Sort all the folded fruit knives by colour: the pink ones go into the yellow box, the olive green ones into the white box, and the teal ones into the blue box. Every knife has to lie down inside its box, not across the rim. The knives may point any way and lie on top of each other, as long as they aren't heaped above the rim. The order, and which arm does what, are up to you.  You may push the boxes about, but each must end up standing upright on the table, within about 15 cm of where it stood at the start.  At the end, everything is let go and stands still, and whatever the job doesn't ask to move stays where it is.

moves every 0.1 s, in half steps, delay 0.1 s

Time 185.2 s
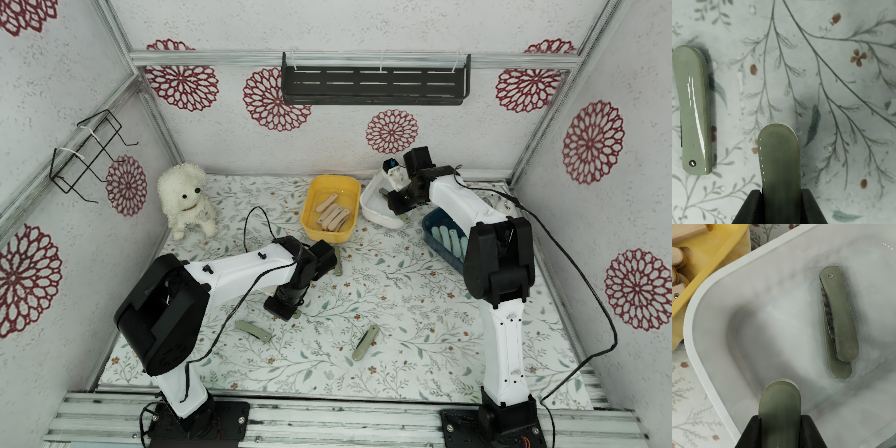C551 R544676412474585546587500549024 L466687334471595509546506588022

R478492589521486517490 L577500515510516502490
R473500575521486517490 L571504515510514502490
R469506567521486515490 L561504515510512502490
R468516555519486515490 L549502516510510502490
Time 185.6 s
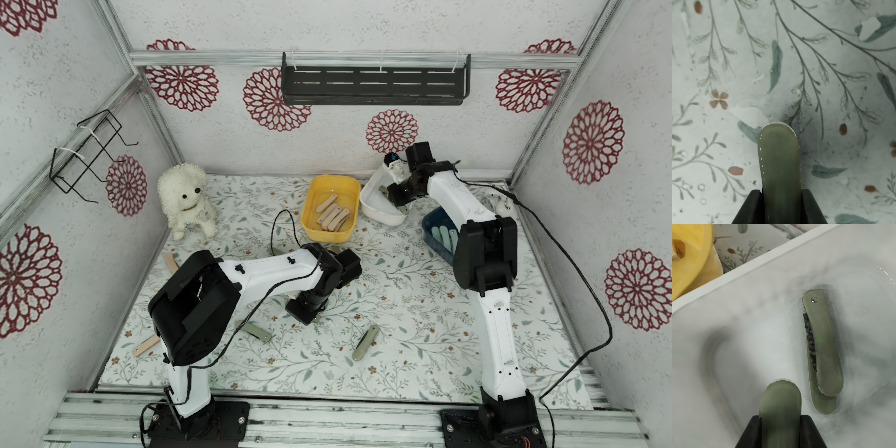C551 R545679422472583549587500550024 L478691334472595512555506583022

R468518545517486513490 L531492517510506502490
R470528537513488511490 L521494517510506502490
R469534533511488512490 L517496517510504502490
R471538531511488512490 L517500515510506504490
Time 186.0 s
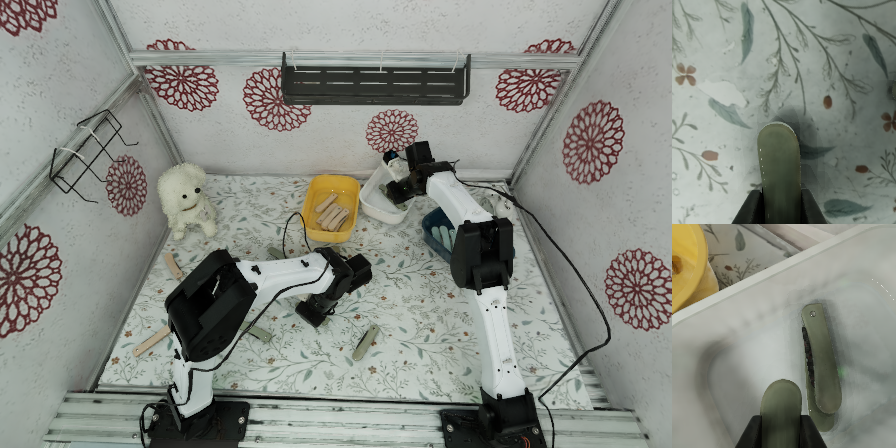C551 R545681426470580551586500551024 L483693335472595513558506581022

R471528529511488512490 L515500515510506504490
R469486533519490513490 L515498515510506502490
R468464539525490515490 L513496517510506502490
R468464541525490515490 L515500517510506502490
